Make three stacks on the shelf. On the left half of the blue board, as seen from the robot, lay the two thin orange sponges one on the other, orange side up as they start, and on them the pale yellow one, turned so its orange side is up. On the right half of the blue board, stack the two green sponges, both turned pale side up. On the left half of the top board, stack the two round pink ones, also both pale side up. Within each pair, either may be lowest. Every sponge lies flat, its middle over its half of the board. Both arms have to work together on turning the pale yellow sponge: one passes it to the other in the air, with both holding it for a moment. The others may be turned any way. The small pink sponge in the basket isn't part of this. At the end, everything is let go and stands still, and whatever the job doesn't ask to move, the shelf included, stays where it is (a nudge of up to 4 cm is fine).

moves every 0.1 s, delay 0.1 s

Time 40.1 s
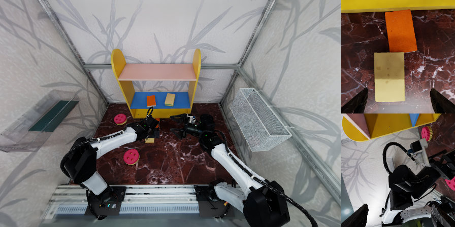C550 R498627340408511538501597474087 L463679353502586551600500497087

L490502481496498500500
L493500486
L494499488
L494498488
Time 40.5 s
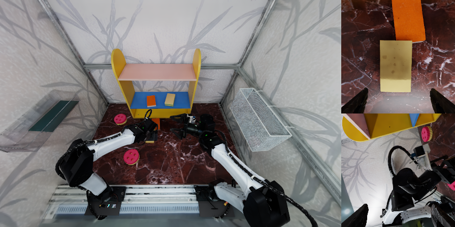C550 R498627340408511538501597474087 L460681350500588548600500499087

L495498488
L495498488
L496497491
L498498495
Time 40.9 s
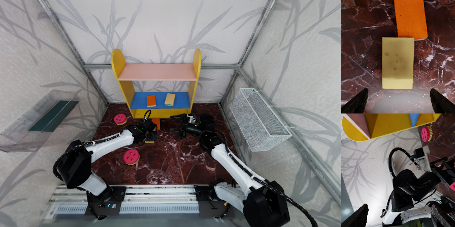C550 R498627340408511538501597474087 L459681348500588547600500500087

L499501497
L500502498
L500502498
hold
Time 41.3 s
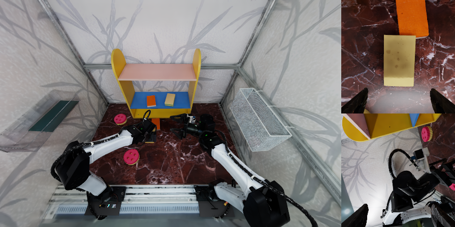C550 R498627340408511538501597474087 L458680347500589547600500500087

hold
hold
hold
L505502508503502498500
L510506514505503496500
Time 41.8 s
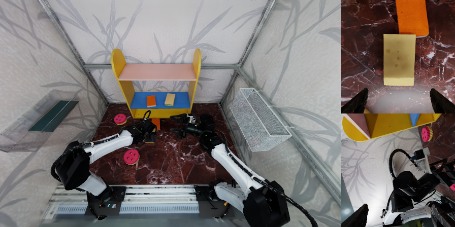C550 R498627340408511538501597474087 L458681347500589546600500500087

L510521519504504496500
L508535522503504498500
L503546520500504501500
L497549517499502502500
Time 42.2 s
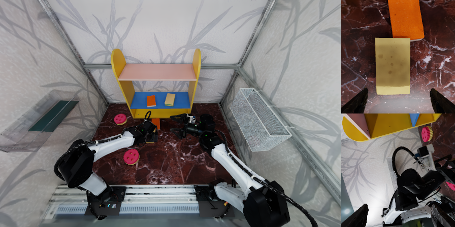C550 R498627340408511538501597474087 L461686349504587548600497497087

L497536514499501502500
L499525512
L500514510
L499511508
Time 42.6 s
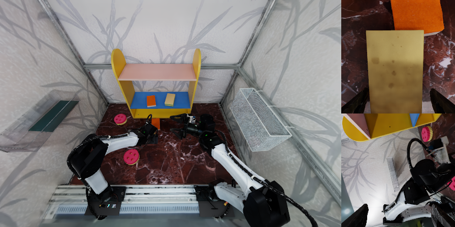C550 R498627340408511538501597474087 L460697351502589546600499496087

L498509506
L497509505
L497510504499501502460
L497511504499501502460
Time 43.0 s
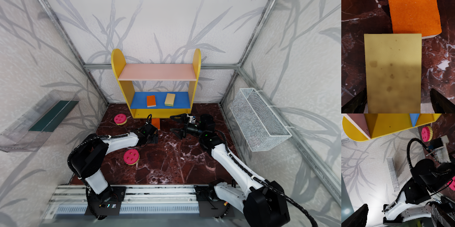C550 R498627340408511538501597474087 L460697352503588548600498496077

L497509503499500502470
L498506502499500501481
L498504502499500501482
L498504502499500501482
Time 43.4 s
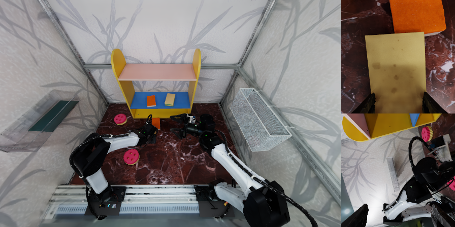C550 R498627340408511538501597474087 L460698353503588547600499496057

L498504502
L498504501
L498504501
L498504501
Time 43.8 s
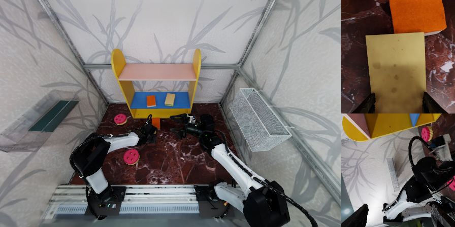C550 R498627340408511538501597474087 L460699353504588547600498495057

L498504501
L498503501
L498503501
L498503500
L497503500
L497503500
R498500507504500501500 L494498495497500503490
R497500513508499503500 L491493490494500505490
R498521524504499501500 L502473497498510502490
R499544533498500499500 L515453504503519499490
R500547526495501498500 L531440515513535494490
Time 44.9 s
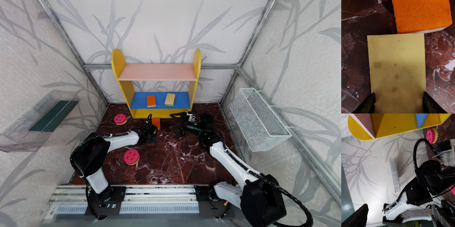C550 R498628344408507538499598479087 L459698353502590544600502492057

R500539515494500498500 L544430524522547490490
R500520504 L545430526529555490490
R500509501 L545433525535559492490
R500510501 L541433519541559495490
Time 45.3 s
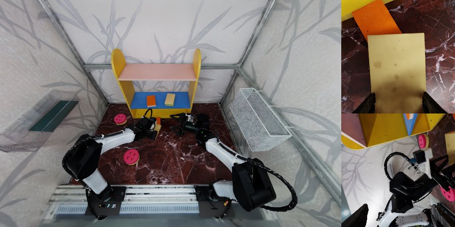C550 R498637350408510538500597475087 L466686359525583550589501454057

R500511501 L538431513546558497490
R500512501 L534426508551555499490
R500512501 L532419506556553500490
R500512501 L528416500560549501490
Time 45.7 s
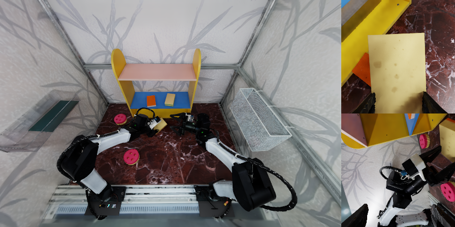C550 R498637350408509538500597476087 L473677365552566554554523419056

R500510500 L524414495562546502490
R500506499 L519416488565543503490
R500503499 L515416484567540504490
L510424480562534504490
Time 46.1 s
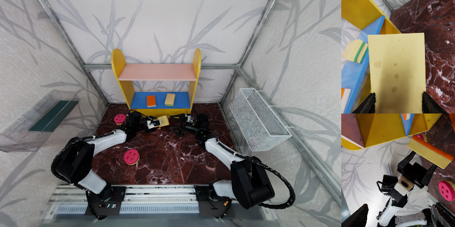C550 R498639350408511538501596474087 L477662366573542554518565426056

L507429478557529504490
L505442479543521501490
L503453481531515499490
L503463483520510498490
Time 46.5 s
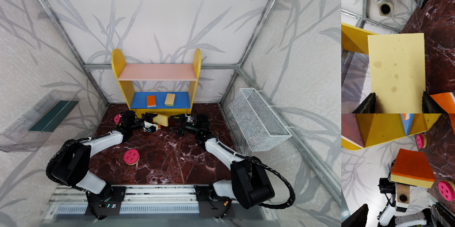C550 R498640350408511538501596474087 L477651365584523550499591459056

L504469485514507497490
L504470486511506496490
L504471487509505496490
L504472487508505496490
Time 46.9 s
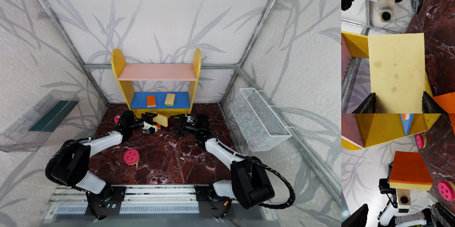C550 R498640350408511538501596473087 L477650364585520548497594467056

L503473487507505496490
L503476489506504496490
L503484492504503498490
L502495496
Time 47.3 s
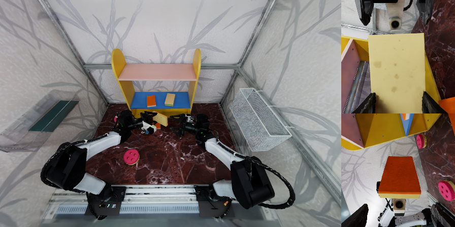C550 R498640350408511538501596473087 L477643362587514547499596473056

L501502498
L500504500
L500504500
L500503501
L500503500
L500503501
L500503501
L500502501
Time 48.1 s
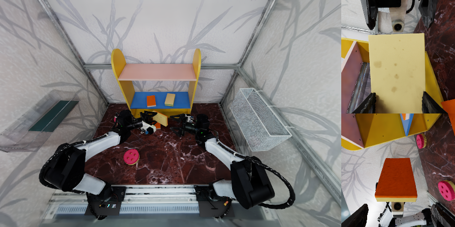C550 R498640350408511538501596473087 L477642361588513546499597474056

hold
hold
hold
hold
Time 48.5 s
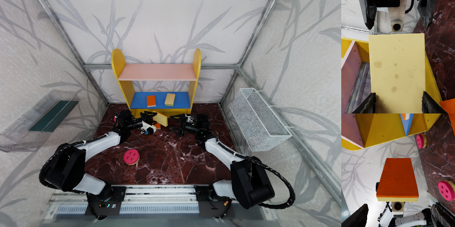C550 R498640350408511538501596473087 L477643361588514546498596473056

hold
R496499504
R491499508501501501500
R479500514500500501500
R468499519
R466496520500500501500
R469493518501500501500
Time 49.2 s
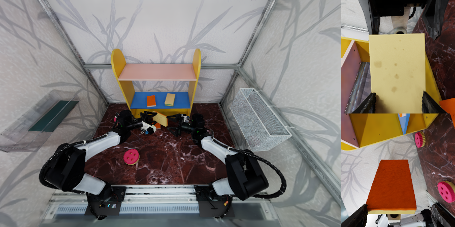C550 R491642352407512535502596473087 L477643361587515546498596473056

R481494513
R489493510
R495492508
R496492508
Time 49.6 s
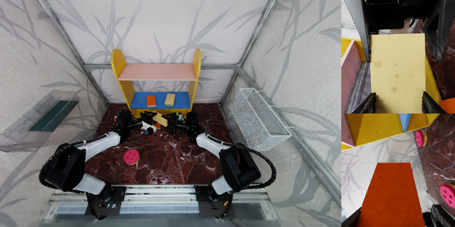C550 R485643354407512534503596473087 L477643361587515546498596473056

R496492508500502502460
R496492508500501502460
R496495506499501501470 L500498501
R497499505498501500482 L500497500
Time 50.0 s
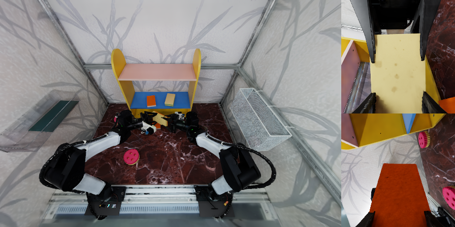C550 R485641355407510535501597475056 L477643362587515546498596473056

R497499504498501500482 L501497500
R497499503498500500482 L501497499
R498500502 L502497498
L502497497
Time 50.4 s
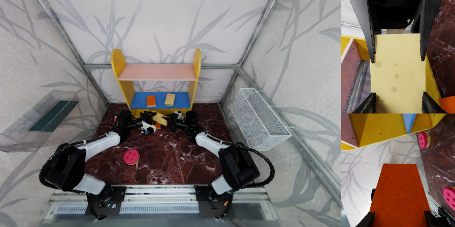C550 R485641356407511535501597474056 L477643362586515548498596473056

L503498497
L503498497
L503498497
L503498497
L503498497
L503498497
L503498497
L503498497
L503498497
L503498497
L503498497
L503498497
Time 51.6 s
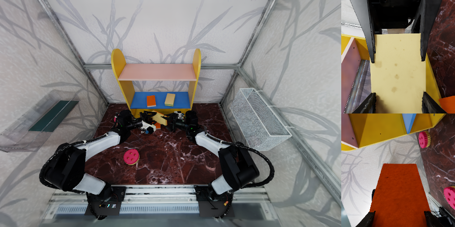C550 R484641356407511535501596473056 L476643363586515548499596472056

L503499497
L502499497
L502499497
L502499497
L502499497
L502499497
L502499497500502499533
L501499497500502499533
R500501499 L495501494499501500522
R503497499 L478508504496494502500
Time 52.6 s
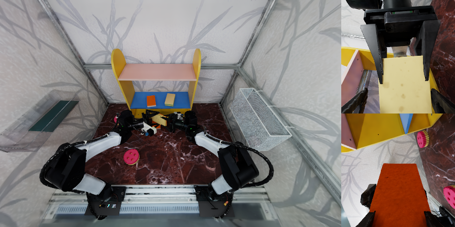C550 R484642356407512535502596471056 L481641357592511538498597476087

R510497501504502499490 L459511508489485502500
R516499503506504497490 L445514509482479500500
R523502518514514488490 L446525521468468497500
R529504531521523479490 L456537533455461493500
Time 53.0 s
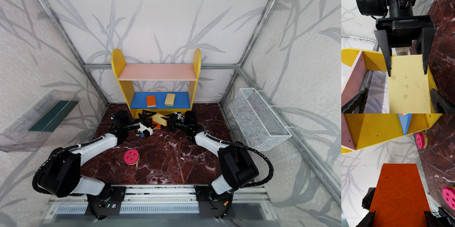C550 R485643357408514537503596472056 L475638355592510538501596473087

R528500541529529469490 L470556543444455490500
R525494547534532461490 L476568547439450488500
R526487547535531454490 L479573547439446486500
R528486542534530448490 L475572546442441486500
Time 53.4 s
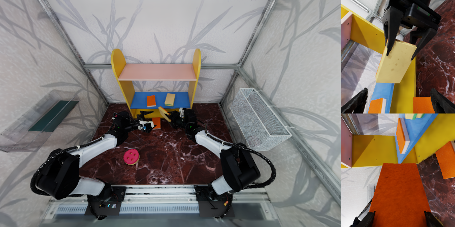C550 R491645369427525563526596491056 L474647361581522554521575437087

R536489535528529443490 L468569542447436485500
R541493529523529440490 L463567537452432485500
R544494520517528437490 L458566531458428485500
R546493512513528435490 L454564525464425485500
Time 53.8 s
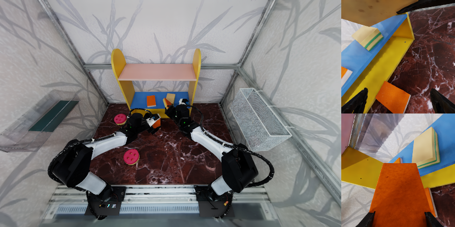C550 R497638378462531587569572504056 L477662369560543568560533427087

R545487503509526436490 L451559517473423486500
R543480498507525439490 L448553511481421487500
R532479495504520452490 L453544506489431491500
R522480494503515464490 L457535503496441495500
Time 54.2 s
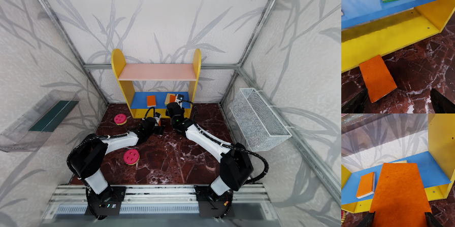C550 R505632380501531595597524491056 L478677371529558576593501464087

R515489496501509477490 L458524503499456501500
R511496497500506486490 L459516504501467505500
R509500499499504492490 L458510506502475508500
R505500500499502495490 L458508506502479510500
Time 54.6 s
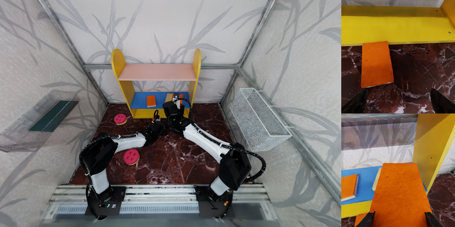C550 R508628379516528595599502483056 L478683370512560579599491492087

R503499501500501497490 L460509505501482511500
R502499501 L461510504501484512500
R502499501 L462510504501485512500
L462511504501485512500
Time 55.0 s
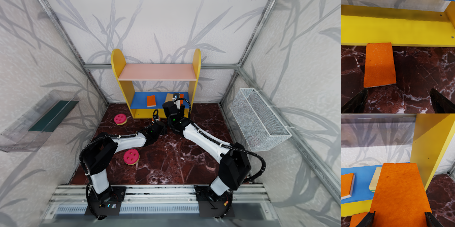C550 R509628378518528594598499482056 L477682370509560580599489496087

L465509503501487511500
L470506503501488510500
L475501503502490508500
L481500503503492506500
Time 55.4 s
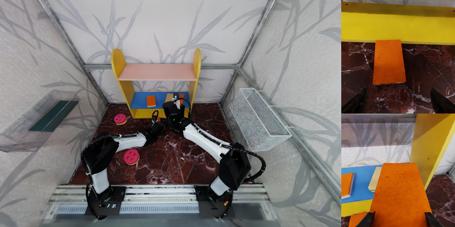C550 R509628378518528594598498482056 L473685370501561579600495503087

L487498502503495504500
L492499502502497503500
L496500501
hold
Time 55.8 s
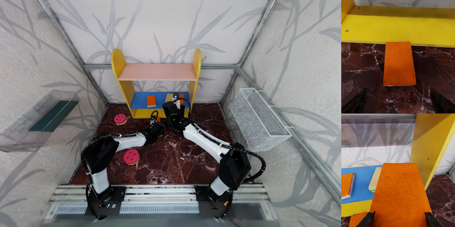C550 R509628378518528594598498482056 L469685371494560580600500508087

hold
hold
hold
L504503506501502499500
L506505512502502498500
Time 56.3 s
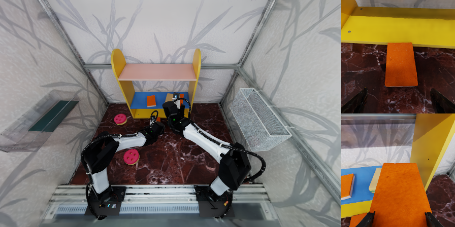C550 R509628379518527595598499482056 L468685371493559580600500509087

L506516523502502498500
L506523532501502498500
L507523535501502497500
L508518535502502497500
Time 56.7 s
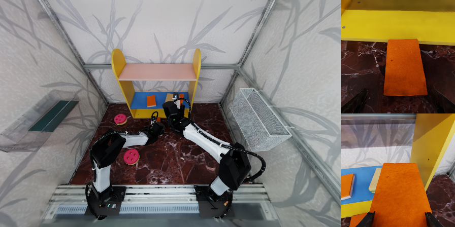C550 R509628379518527595598499482056 L467694376490560579599503510087

L510508527503502496500
L511502521503503496500
L509500511501503497500
L508500506500503498500
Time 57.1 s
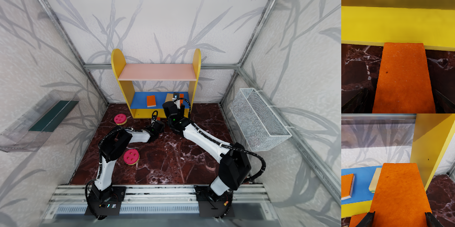C550 R509628379518527595598499482056 L467699384490559580599501512087

L507500504500503498500
L507500504500503498500
L507500504499503498460
L507500504499503499460
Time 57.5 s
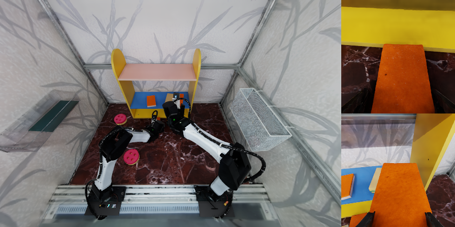C550 R509628379518527595598499482056 L467699384491558581599501511078

L505500503499502499470
L504500502499502499481
L502500501499501499481
L502500500499501500481
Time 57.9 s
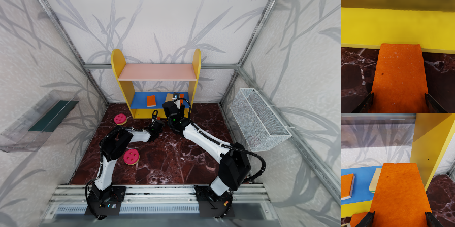C550 R509628379518527595598499482056 L468699385493559581600500509058

hold
hold
hold
R509501500500503500490 L498497496498500502490
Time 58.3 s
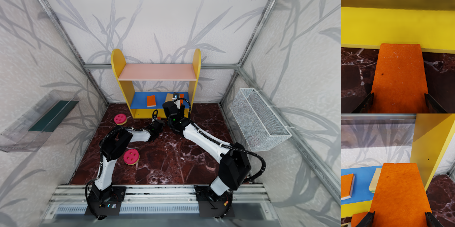C550 R509628379518527595598499482056 L469699385493559580600500509058

R518501500499505500490 L495493493496500503490
R527500500500507500490 L494473488496498503490
R535498499500509500490 L493453484497497503490
R528495497501507501490 L493433472498498502490
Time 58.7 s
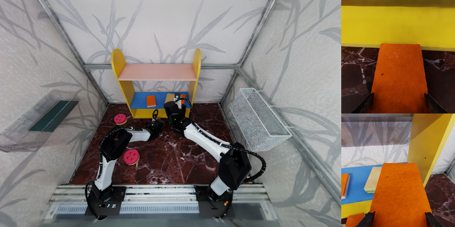C550 R513630379521529594598497479056 L467698384491562578600503509058

R519489495502505502490 L495418465
R511485494503503502490 L489412472503498500490
R508485494503503502490 L478418481502497501490
R508487494502503502490 L465426502501494502490
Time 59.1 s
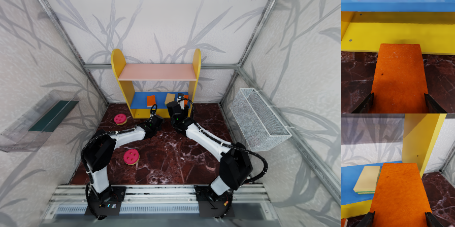C550 R517632380524529593597496476056 L467676376493563577600503507057

R508487494502502502490 L459427518502493501490
R507488495502502502490 L467438540502494500490
R505491497 L479450552503497500490
R503498499 L490471562503499500490
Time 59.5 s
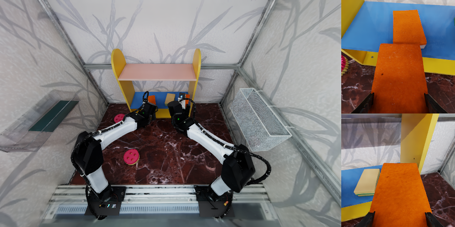C550 R518628378525527593597499474056 L457654386488561579599500515057

R501502501 L494498563500500502490
R500502501 L495511544498500502490
R499502501 L495506527
R499501501 L498495509
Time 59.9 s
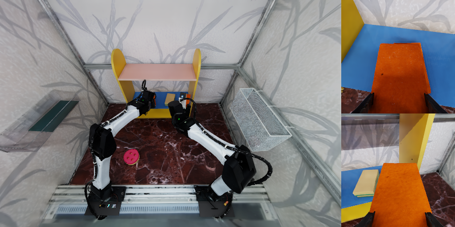C550 R519628378526528593596499473056 L455653406486560579599500517057

R499501501 L501485504
R499501501 L501486502503500500490
R499501501 L499490501
R499501501 L499491501
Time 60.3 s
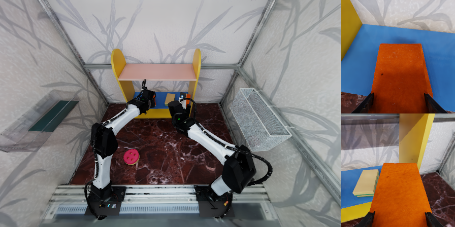C550 R519628378526528593596499473056 L455653407487561579599500516057

L499493501
L499493501
L499493501
L499493500
L499493500
L499493500
L500494500
L500494500
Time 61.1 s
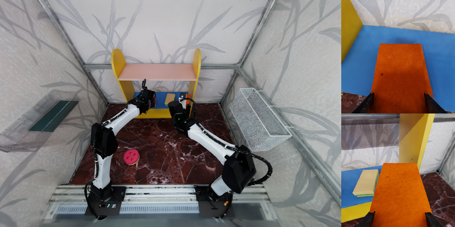C550 R519628378526528593596499473056 L455652407487560579599501516057

L501494500
L500495500
L501495500
L500496500
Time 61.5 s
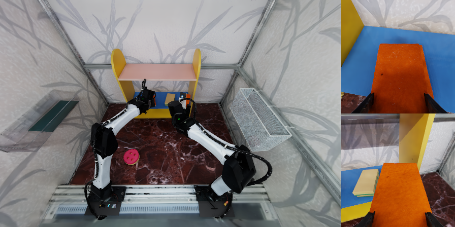C550 R519628378526528592596499473056 L455652408486560579599501517057

L500496500
L500496500
L500497499
L500497499
L500497499
L500497499
L500497499
hold
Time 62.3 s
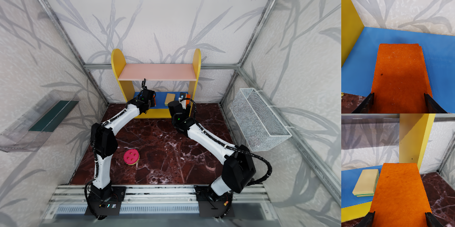C550 R519628378526528592596499473056 L455651408486559579599500517057

hold
hold
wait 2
L503500507503500499490
L505499513506500499490
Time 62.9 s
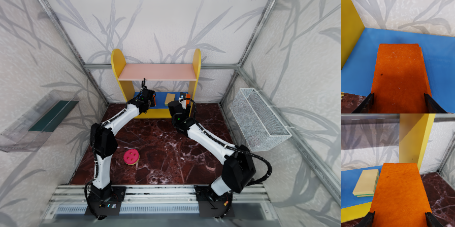C550 R519628378526528592596499473056 L455651408486559580599500517057

L510505521508500499490
L513515527508500500490
L513528526504500501490
L512542522
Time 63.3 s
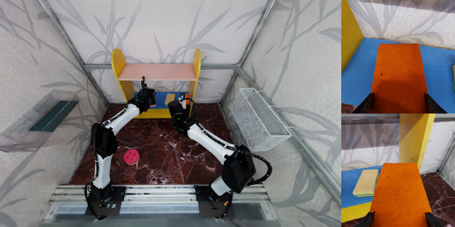C550 R519628378526528592596499473056 L456646412488551585598495517057

L509544514496500503490
L506538508496500503490
L505527506497500503490
L505522505
